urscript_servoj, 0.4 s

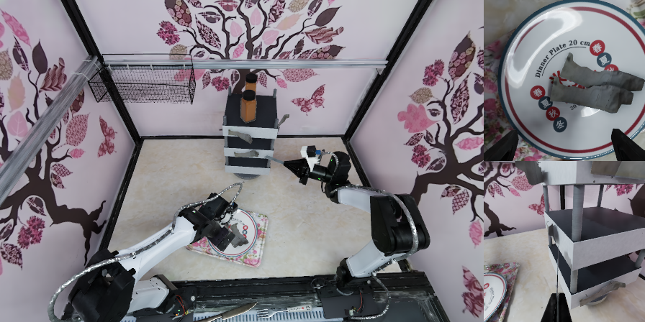R joints 0 94 44 42 -62 -6, 390 -154 207, 46 88 -8, 89 -46 -2, 2. L joints -43 75 44 -41 3 5, 197 119 70, 21 -24 -95, -74 -67 1, 93. Camera -112 80 870, 62 -7 -78, -9 -100 2
servoj([0.0062, 1.6348, 0.7621, 0.7263, -1.0756, -0.0975]) # right
rq_move(250) # right
servoj([-0.7571, 1.3103, 0.7747, -0.7105, 0.0589, 0.0946]) # left
rq_move(1) # left

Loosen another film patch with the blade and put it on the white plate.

rq_move(255) # right
servoj([-0.7580, 1.2619, 0.9047, -0.8578, 0.0448, 0.0842]) # left
rq_move(0) # left
